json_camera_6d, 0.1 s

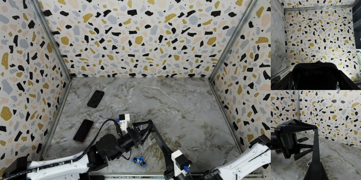R 115 229 576, -44 -69 57, 90 -38 23, 9. L 57 160 638, 84 -46 29, -4 -58 -81, 74. Camera 889, 1 -65 -76
{"right": {"position": [0.115, 0.229, 0.576], "rotation": [-0.057, -0.613, -0.788, 0.898, -0.377, 0.227], "gripper": 0.009}, "left": {"position": [0.057, 0.160, 0.638], "rotation": [-0.542, -0.670, 0.507, -0.040, -0.582, -0.812], "gripper": 0.074}}

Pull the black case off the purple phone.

{"right": {"position": [0.111, 0.231, 0.574], "rotation": [-0.056, -0.611, -0.790, 0.884, -0.399, 0.245], "gripper": 0.000}, "left": {"position": [0.064, 0.154, 0.641], "rotation": [-0.534, -0.674, 0.511, -0.033, -0.588, -0.808], "gripper": 0.064}}
